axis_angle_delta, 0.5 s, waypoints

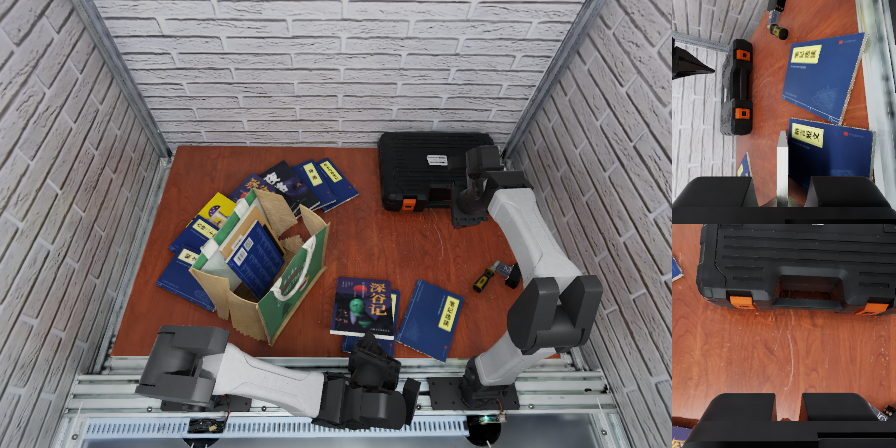R 359 -286 167, 42 2 -91, 4 -100 0, 0. L 100 -58 120, 75 -48 -45, -50 3 -86, 9. Camera -118 25 928, 54 -1 -84, -1 -100 1

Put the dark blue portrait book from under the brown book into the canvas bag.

left position: 2.0 7.0 17.0; rotation: -0.77 0.45 0.45 34.6; gripper: 0.0
